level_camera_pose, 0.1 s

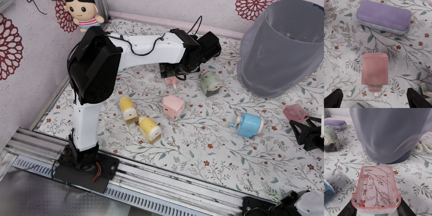R 445 611 321, -27 36 90, 96 2 28, 54. L 38 572 537, -17 75 64, 97 2 24, 85. Camera 695, -2 85 53, 100 2 0
R611653330473536590596502528054 L510643384483575564597502524085

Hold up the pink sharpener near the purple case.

R611654330473536590596502528033 L509644385483575564597502523086
